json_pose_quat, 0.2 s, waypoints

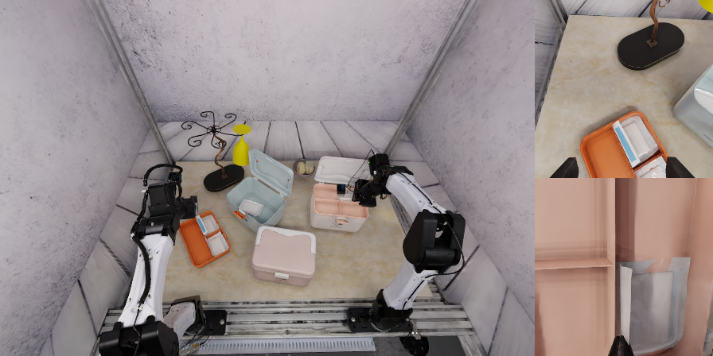R 405 -296 144, 28 17 -94, 96 -12 26, 1. L 329 349 245, 75 5 -65, 7 -100 0, 60. Camera -121 75 900, 65 -2 -76, -2 -100 1
{"right": {"position": [0.405, -0.296, 0.144], "rotation": [0.030, 0.730, 0.663, 0.164], "gripper": 0.001}, "left": {"position": [0.329, 0.349, 0.245], "rotation": [0.013, -0.909, -0.032, -0.415], "gripper": 0.060}}

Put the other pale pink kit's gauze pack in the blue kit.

{"right": {"position": [0.399, -0.294, 0.155], "rotation": [0.018, 0.733, 0.663, 0.150], "gripper": 0.000}, "left": {"rotation": [0.014, -0.909, -0.032, -0.415]}}
